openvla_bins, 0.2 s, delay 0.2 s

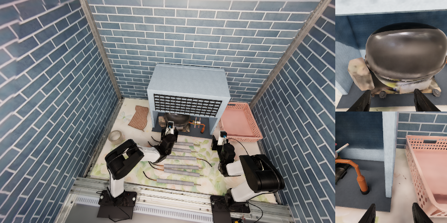R 336 172 904, 6 -58 81, 100 1 -7, 49. L 21 114 904, 15 -59 79, 99 14 -8, 57. Camera 906, 0 -64 -77

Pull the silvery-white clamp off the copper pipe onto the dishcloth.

126 127 129 129 127 128 134 142 132 128 127 129 131 155
